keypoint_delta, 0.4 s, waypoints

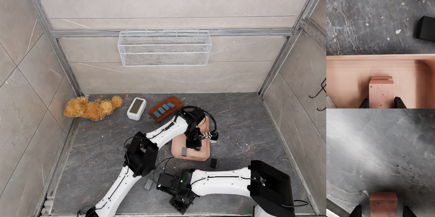R 73 868 216, 0 100 0, 65 1 76, 43. L 169 851 477, 39 92 -7, -14 -2 -99, 23. Camera 885, 0 76 65, 100 1 0

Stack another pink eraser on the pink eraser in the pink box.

R500500501497499496503499503 L500497500498500481503500521
